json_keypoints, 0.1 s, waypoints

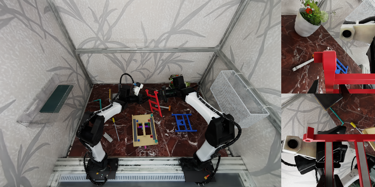R 369 -35 273, 13 91 -38, -58 -24 -78, 12. L 396 5 216, 31 -91 -28, -67 -41 62, 27. Camera -119 46 888, 64 1 -77, 0 -100 -1
{"right": {"points": [353.5, -144.7, 318.8, 378.6, -31.3, 284.9, 360.2, -38.9, 260.4]}, "left": {"points": [358.8, 113.7, 249.8, 380.1, -5.2, 230.9, 411.2, 14.2, 201.9]}}

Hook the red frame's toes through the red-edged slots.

{"right": {"points": [353.7, -144.4, 319.4, 375.1, -32.2, 281.5, 362.9, -37.0, 265.7]}, "left": {"points": [357.9, 113.7, 250.6, 383.1, -2.8, 227.8, 407.2, 12.6, 205.1]}}
